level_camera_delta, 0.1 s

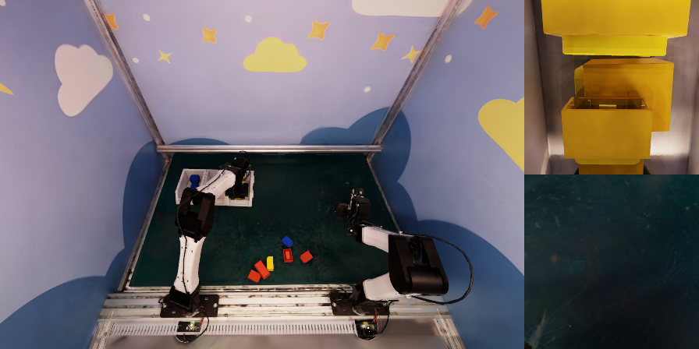R 393 846 486, 20 62 76, 97 1 -26, 97. L -113 873 567, 0 98 21, 100 1 -4, 31. Camera 908, 0 78 63, 100 0 0

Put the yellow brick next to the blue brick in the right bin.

R500500500500500500500 L502497504503500499469
